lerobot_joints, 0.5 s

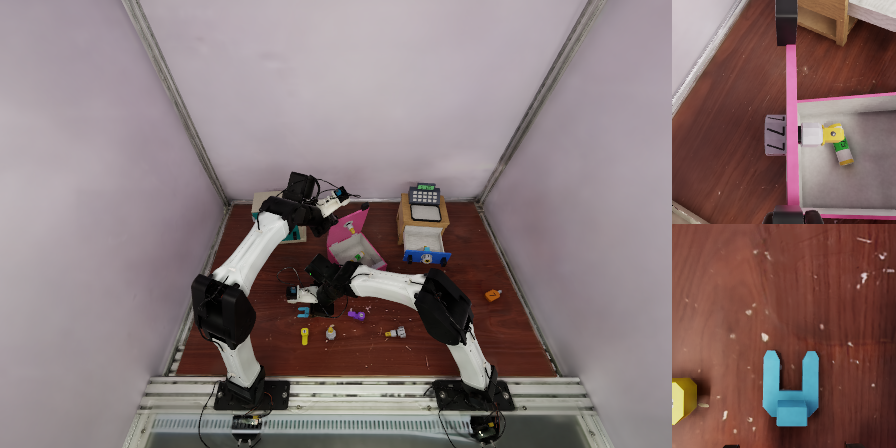R joints 60 123 93 -34 -15 -31, 234 152 45, -1 50 -86, 100 3 1, 45. L joints -21 102 102 -46 19 37, 428 80 251, 47 -54 -69, -85 -48 -21, 12. Camera -112 59 873, 64 1 -77, 0 -100 -2
{"right_j1.pos": 59.6, "right_j2.pos": 123.1, "right_j3.pos": 93.4, "right_j4.pos": -34.0, "right_j5.pos": -15.2, "right_j6.pos": -31.3, "right_grip.pos": 47, "left_j1.pos": -21.1, "left_j2.pos": 102.2, "left_j3.pos": 101.7, "left_j4.pos": -46.4, "left_j5.pos": 19.4, "left_j6.pos": 37.0, "left_grip.pos": 12}

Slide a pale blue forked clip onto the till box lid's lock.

{"right_j1.pos": 60.1, "right_j2.pos": 126.1, "right_j3.pos": 93.8, "right_j4.pos": -30.9, "right_j5.pos": -15.1, "right_j6.pos": -30.3, "right_grip.pos": 48, "left_j1.pos": -21.1, "left_j2.pos": 102.2, "left_j3.pos": 101.7, "left_j4.pos": -46.4, "left_j5.pos": 19.4, "left_j6.pos": 37.0, "left_grip.pos": 0}
